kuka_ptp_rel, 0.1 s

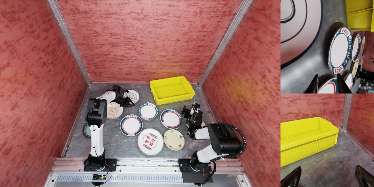R joints 0 90 15 62 14 6, 373 -347 114, 95 -24 -21, -25 -97 -2, 91. L joints -7 125 91 -42 49 -6, 428 121 64, 4 -76 -65, -15 -64 75, 32. Camera -121 59 889, 64 -1 -77, 0 -100 1

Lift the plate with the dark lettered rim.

L: PTP_REL {A1 -0.10, A2 0.42, A3 0.30, A4 -0.60, A5 0.37, A6 -0.26}
L: GRIP(31.3)
